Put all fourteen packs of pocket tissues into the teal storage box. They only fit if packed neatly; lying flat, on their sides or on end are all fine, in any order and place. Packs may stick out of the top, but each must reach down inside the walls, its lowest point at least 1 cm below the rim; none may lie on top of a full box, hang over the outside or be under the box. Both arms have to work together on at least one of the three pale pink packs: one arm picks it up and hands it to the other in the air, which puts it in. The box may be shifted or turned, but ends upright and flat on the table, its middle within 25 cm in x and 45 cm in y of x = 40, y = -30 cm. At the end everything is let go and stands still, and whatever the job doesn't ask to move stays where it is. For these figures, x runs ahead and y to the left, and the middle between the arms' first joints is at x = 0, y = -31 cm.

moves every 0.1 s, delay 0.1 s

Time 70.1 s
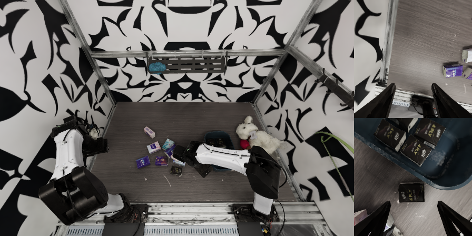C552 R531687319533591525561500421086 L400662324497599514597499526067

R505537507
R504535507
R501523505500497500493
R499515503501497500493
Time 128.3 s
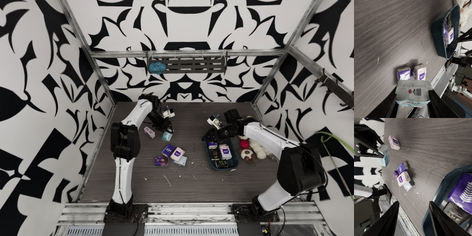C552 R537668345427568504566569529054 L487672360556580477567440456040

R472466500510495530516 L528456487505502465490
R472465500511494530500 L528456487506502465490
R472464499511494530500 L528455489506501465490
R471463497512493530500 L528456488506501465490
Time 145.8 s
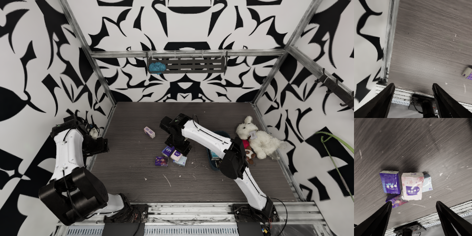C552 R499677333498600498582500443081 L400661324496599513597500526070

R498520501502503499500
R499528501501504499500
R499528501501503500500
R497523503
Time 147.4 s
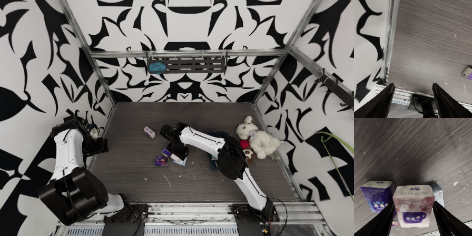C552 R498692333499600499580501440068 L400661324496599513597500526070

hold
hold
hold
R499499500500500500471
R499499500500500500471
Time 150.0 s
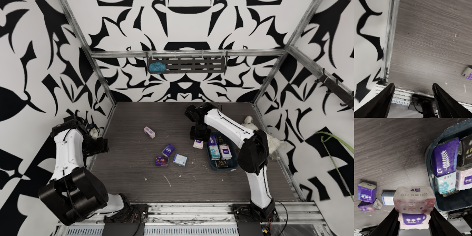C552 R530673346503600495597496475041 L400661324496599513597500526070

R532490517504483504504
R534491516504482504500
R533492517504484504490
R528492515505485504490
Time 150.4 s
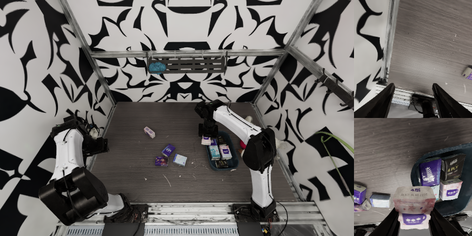C552 R541674350503600495599496487041 L400661324496599513597500526070

R521493512505487504490
R516493510505488504504
R510491508505491504500
R508492507505493504490
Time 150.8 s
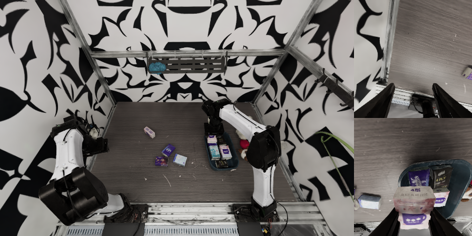C552 R548675354502600495600497497041 L400661324496599513597500526070

R507494505505494503490
R507495505504494503490
R507496505505495503504
R507495506505495504500
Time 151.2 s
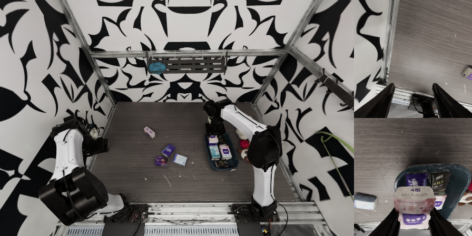C552 R550677354502600495600498503041 L400661324496599513597500526070

R507497506505495503490
R504493506505496504490
R502491505505497504490
R501489504505498504490
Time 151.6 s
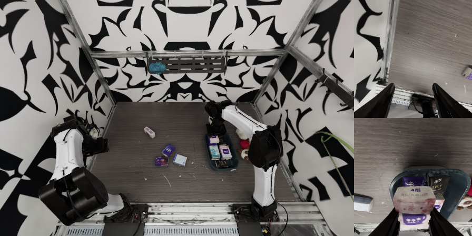C552 R552679355503600495600498506041 L400661324496599513597500526070

R501489503504499503490
R501489502504499503490
R502489502504500503490
R501490502504500503490
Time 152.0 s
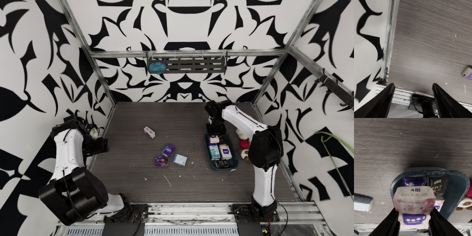C552 R552678355502600496600498507041 L400661324496599513597500526070

R500493502503500503490
R498498501
R498502500
R498503499
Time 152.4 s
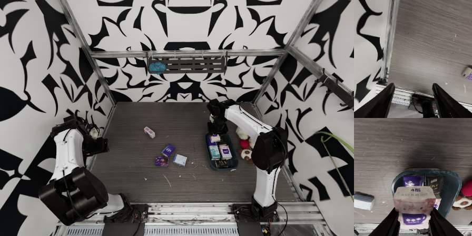C552 R553676356500600500600500507041 L400661324496599513597500526070

R499502499
hold
hold
hold
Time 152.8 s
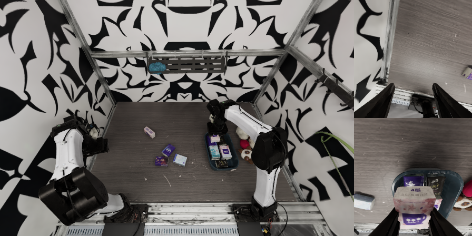C552 R552676356500600500600500507041 L400661324496599513597500526070

hold
R500509500
R500518500500499500490
R500523500
R500523502
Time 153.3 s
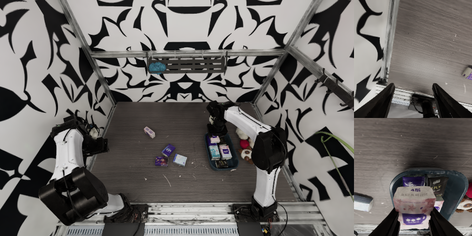C552 R553679355500600499600500507041 L400661324496599513597500526070

R499519505
R498517506
R498514506
R498513505
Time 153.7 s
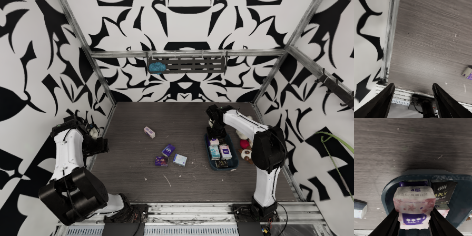C552 R553685355500600499600500508041 L400661324496599513597500526070

R499510503
R499508502
R500506501499500499514
R500506501499500499513
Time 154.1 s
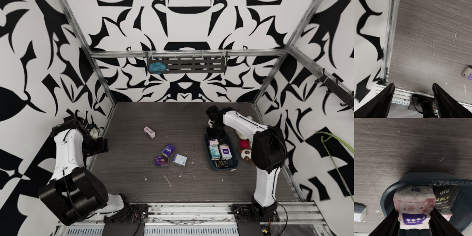C552 R552686356499600501600501508043 L400661324496599513597500526070

R500506500499500499509
R500506500
R500506500
R500505500
R500490500
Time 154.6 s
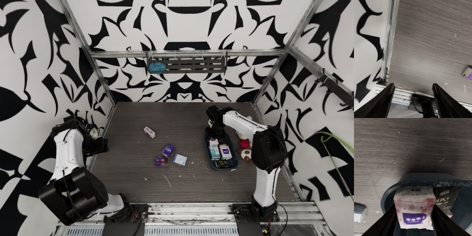C552 R552687356499600501600501508053 L400661324496599513597500526070

R500474500
R495456498500494500500
R492447494500488500500
R482458482498482499500
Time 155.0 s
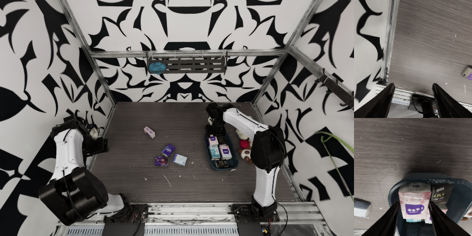C552 R552681358499600502600501509053 L400661324496599513597500526070

R472470472497478499500
R473481471497480498500
R470484472499480499500
R469483476501480500500
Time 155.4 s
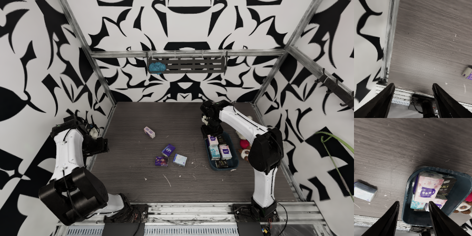C552 R544674352500600498596500528053 L400661324496599513597500526070

R474483481502483501500
R470483481502481501500
R467484480502480501500
R472485483502483501500
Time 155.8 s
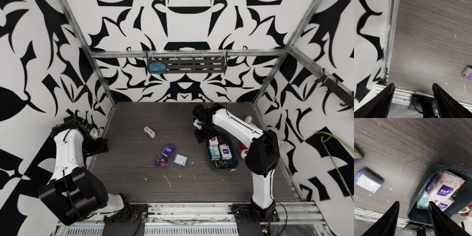C552 R535673346501600498589500545053 L400661324496599513597500526070

R469489480501481501529
R469493478500480500529
R474494482500483500515
R470497480500481499500
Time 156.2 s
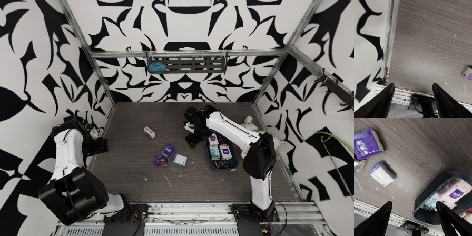C552 R525671340499600500579501562081 L400661324496599513597500526070

R468499479500480499500
R473499482500483499500
R471503480500481499500
R472505480500481499500
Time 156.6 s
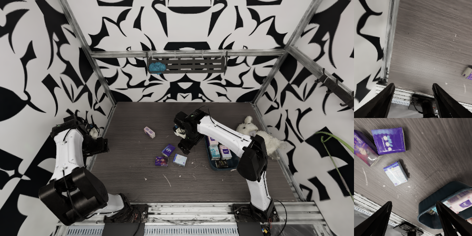C552 R515672335499600499566501575081 L400661324496599513597500526070

R474505484500483499500
R478509486500484499500
R483511490500485500500
R487512492501487500500
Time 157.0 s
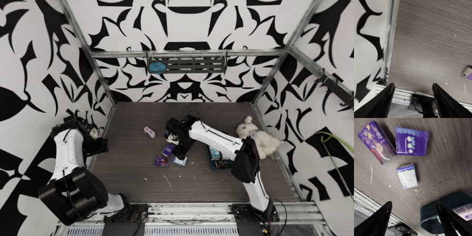C552 R508675330501600499554501584081 L400661324496599513597500526070

R487512494501488501500
R491510494500491500500
R493510496500493500500
R496510497500494499500
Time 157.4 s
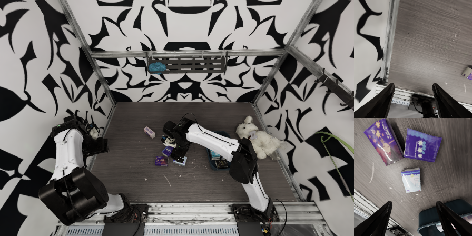C552 R504678328500600499543501590081 L400661324496599513597500526070

R497511497500494499500
R498512496500493499500
R498512496500493499500
R497511496500493500500
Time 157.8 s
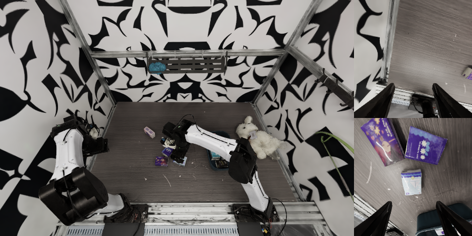C552 R504681328500600499539501592081 L400661324496599513597500526070

R496507497501495500500
R497505497501496500500
R497502497
R498501497
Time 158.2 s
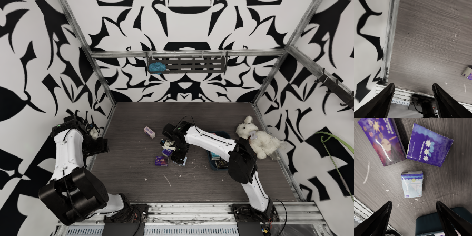C552 R504683328500600499536501593081 L400661324496599513597500526070

R499501497
R499501496
R499500497
hold
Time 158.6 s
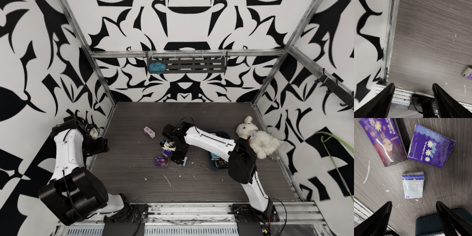C552 R503683328500600499535501594081 L400661324496599513597500526070

hold
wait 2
R498514502500499500500 L509502510499497499500
R496528504500498500500 L519503521499493499500
R496528504 L517503519499493499500
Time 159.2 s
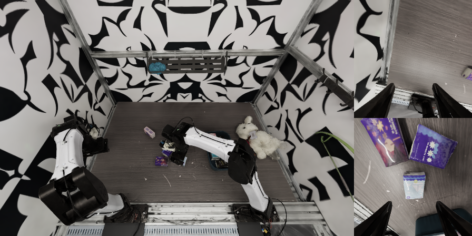C552 R503684327500600499534500594081 L401662325496599512596500527070

R496528503 L521502523499491499490
R495523504 L521501526499488499490
R496522504 L525502533499486499493
R496517503 L521503525499489499500
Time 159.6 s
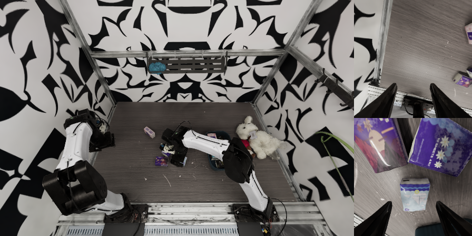C552 R503692328501600499532501595081 L408663333497599510595499533061

R498516503 L520503523499487499500
R498514502 L521502525499485500500
R498515502 L526503531498484500500
R499513502 L523504523498488499500
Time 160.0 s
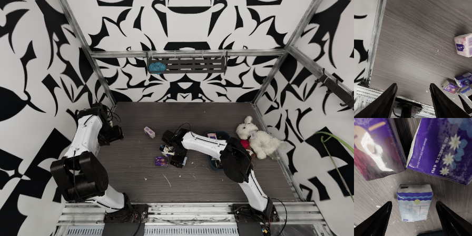C552 R502696328500600499532501595081 L415664342497599510591499541061

R499510501500499500491 L521504520497487499500
R500506501500499500491 L522503521497486499500
R500505501500500500494 L526503528497485499500
R500504500 L524505520497488499500
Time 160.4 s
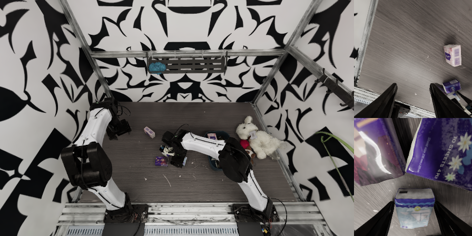C552 R502698328500600499532500595073 L423665351498600508586498551061

R501504500500500499489 L523506518496487499500
R501504500500500499489 L523505519495486499500
R501503500499500499494 L528505527496486499500
L523506517496489500500
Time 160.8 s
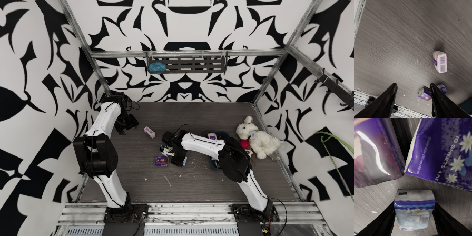C552 R502699328501600500532500595062 L431666361499600507580497559060

R500500500500500500472 L523508514495488499500
R500500500500500500472 L523508515494487499500
R500500500500500500485 L524507520495488499500
R500500500500500500492 L527514519494488499500
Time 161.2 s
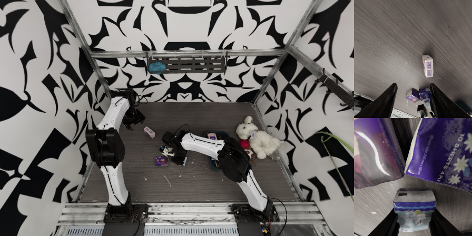C552 R502699328501600499531500595042 L438667370499600506574496567060

R500500500500500500492 L527518516493487499500
R500487500500500500492 L522522511493488499500
R500474500 L518525506493489499500
R500460500500504500490 L511519497494492499500
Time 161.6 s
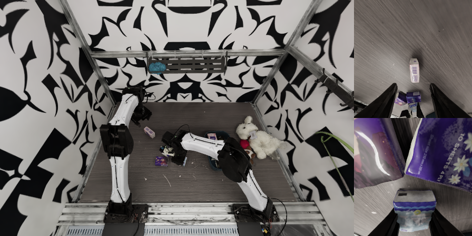C552 R502699328501600499531501595042 L445672378499600504567497574060

R500449501500507501490 L506510495496494499500
R501447499500510501490 L504504495497496499500
R510446500500514500490 L504503495497498499500
R517445501500518500490 L504503495
